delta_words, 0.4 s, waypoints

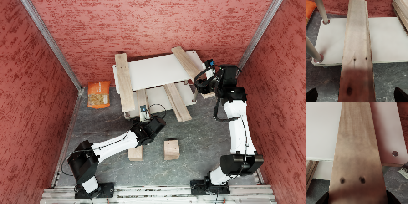R 235 637 545, -31 59 75, 94 5 35, 66. L -58 827 441, -13 55 83, 98 -4 17, 93. Camera 1005, -1 83 56, 100 2 0

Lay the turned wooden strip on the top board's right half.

R right 6 up 4 away 9 tipaway 2 cw 1 tipright 2 close 18 L left 5 down 9 away 22 tipnear 1 cw 1 tipleft 3 open 1
